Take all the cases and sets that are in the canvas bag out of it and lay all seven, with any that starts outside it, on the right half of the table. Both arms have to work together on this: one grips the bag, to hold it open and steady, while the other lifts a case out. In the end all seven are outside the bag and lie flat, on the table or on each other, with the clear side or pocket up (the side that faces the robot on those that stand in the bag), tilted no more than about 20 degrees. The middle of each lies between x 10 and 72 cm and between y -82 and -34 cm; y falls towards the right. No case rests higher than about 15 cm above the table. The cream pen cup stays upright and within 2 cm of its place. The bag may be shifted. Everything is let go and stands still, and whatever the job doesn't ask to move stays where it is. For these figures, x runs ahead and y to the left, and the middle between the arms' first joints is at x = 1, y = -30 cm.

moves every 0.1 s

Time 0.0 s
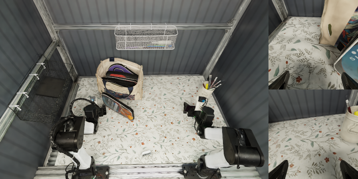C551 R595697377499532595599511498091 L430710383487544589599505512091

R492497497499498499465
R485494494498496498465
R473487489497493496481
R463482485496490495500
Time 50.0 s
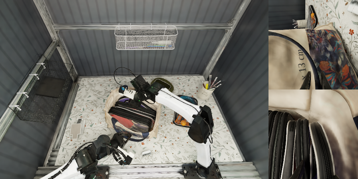C551 R490678370451582529531486594033 L491687319576535555466593486015

hold
hold
R500498501
R500496501
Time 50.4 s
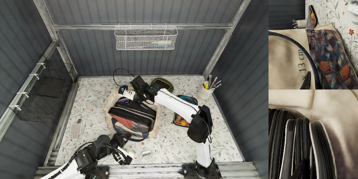C551 R490680369452583527530487594033 L491687319576535555466593486015

R501495502
R501494502
R501494502502500501467
R501494502502500501467
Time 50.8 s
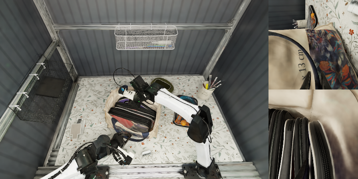C551 R490680369452583527531487594023 L491687319576535555466593486015

R500494501502499501478
R500494501503499501478
R500493501503499501478
R500493501503499502490
R503484499504498506490
R506474497505498511490
R510462496507497516490
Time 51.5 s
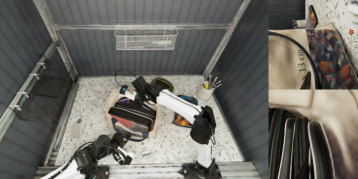C551 R491678368448581529531487594023 L491687319576535555466593486015

R511452494508496519490
R511444492509496522490
R510440490509495523490
R510438488509495524490
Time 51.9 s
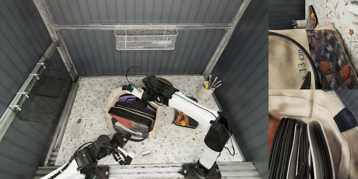C551 R496667366434568532531486594023 L491687319576535555466593486015

R508436487509495525490
R505432488509496524490
R502427487509496523490
R498417488508496518490
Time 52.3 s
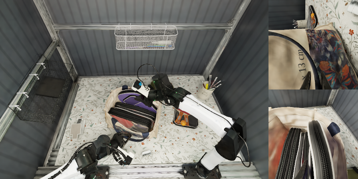C551 R500654362424555533532487594023 L491687319576535555466593486015

R495410489507497515490
R493405491505497512490
R494409492503498509490
R496421496498499507490
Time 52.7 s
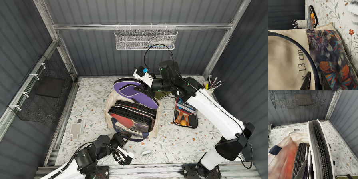C551 R498626359417545533531489594023 L491687319576535555466593486015

R497432497494499505490
R502438498494499511490
R508444493493498517490
R521462496487500519490
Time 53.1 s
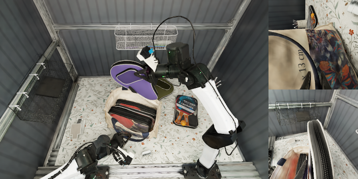C551 R500606361413536534534493594023 L491687319576535555466593486015

R529462503487503522490
R542460510486508524490
R550457512487510526490
R552458511487511527490
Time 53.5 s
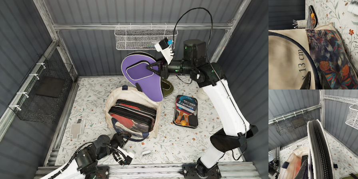C551 R516602368414528542547516587023 L491687319576535555466593486015

R551463511486511527490
R547467510486511526490
R545469510486511526490
R543472509486511525490
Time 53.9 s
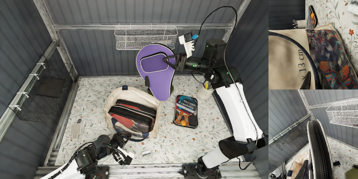C551 R534599375418519555557542571023 L491687319576535555466593486015

R542475508486511525490
R539486507486511525490
R537497507486511524490
R534511508486511524490
